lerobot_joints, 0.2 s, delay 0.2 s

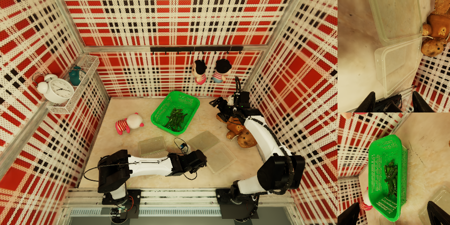R joints 2 86 76 -33 -21 49, 422 -228 247, 67 39 -63, -32 -62 -72, 95. L joints -75 97 60 -6 -12 -100, 158 -129 118, 38 -63 -68, 34 -58 74, 52. Camera -112 50 871, 63 0 -78, 0 -100 -1
{"right_j1.pos": 2.0, "right_j2.pos": 85.6, "right_j3.pos": 76.2, "right_j4.pos": -33.5, "right_j5.pos": -21.3, "right_j6.pos": 49.0, "right_grip.pos": 100, "left_j1.pos": -74.7, "left_j2.pos": 97.3, "left_j3.pos": 60.3, "left_j4.pos": -6.2, "left_j5.pos": -12.0, "left_j6.pos": -100.4, "left_grip.pos": 55}

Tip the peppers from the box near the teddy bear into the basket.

{"done": true}
